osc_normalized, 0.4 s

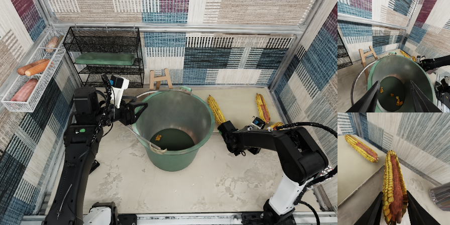R 325 -337 81, 38 -84 -39, -81 -50 30, 47. L 315 183 353, 63 -74 -24, -70 -67 26, 59. Camera -147 94 885, 62 -2 -79, -2 -100 1

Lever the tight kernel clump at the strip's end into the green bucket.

[-0.004, -0.003, -0.004, -0.004, 0.016, -0.001, 0.94, 0.000, 0.000, 0.000, 0.000, 0.000, 0.000, -0.26]
